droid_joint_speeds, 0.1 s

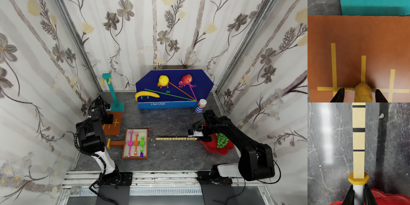R joints 7 80 53 -61 -14 -84, 222 -235 93, 0 25 -97, 100 1 0, 14. L joints 18 106 72 -42 5 16, 375 413 60, 25 0 -97, 0 -100 -1, 45. Camera -119 86 912, 63 -2 -78, -1 -100 1

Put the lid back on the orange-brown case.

[0.00, 0.00, 0.00, 0.00, 0.00, 0.00, 1.00, 0.00, 0.00, 0.00, 0.00, 0.00, 0.00, 0.51]
